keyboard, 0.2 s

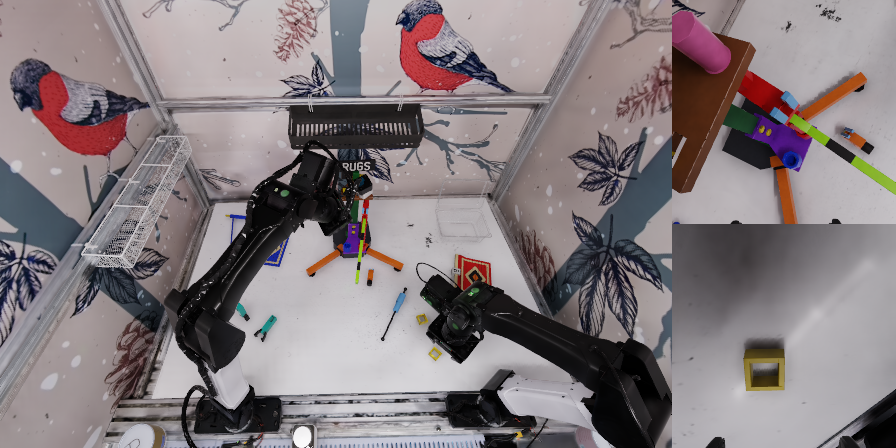R 271 798 262, 2 100 -3, 68 -3 -73, 48. L 16 554 500, 47 73 49, 45 29 -85, 33. Camera 876, -1 76 65, 100 1 0

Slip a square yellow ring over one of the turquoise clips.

R> f22 s1
